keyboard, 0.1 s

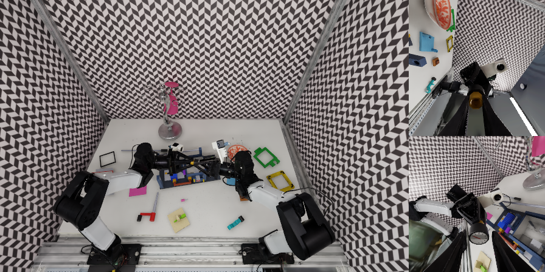R -25 664 395, -96 6 26, 22 71 67, 49. L -62 667 406, 100 0 0, 0 -96 27, 21. Camera 880, -1 77 63, 100 1 0

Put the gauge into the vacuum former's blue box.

R> r1 x1 L> x12
